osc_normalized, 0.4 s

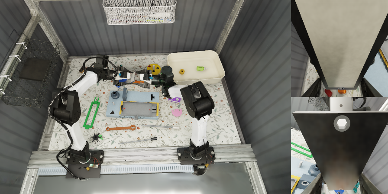R 384 15 205, 15 99 3, 85 -14 51, 59. L 406 48 177, 12 -88 -45, -85 15 -50, 59. Camera -182 -48 959, 50 1 -86, -3 -100 -3

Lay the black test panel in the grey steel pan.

[0.000, 0.000, 0.000, 0.000, 0.000, 0.000, -0.87, 0.000, 0.000, 0.000, 0.000, 0.000, 0.000, 0.59]
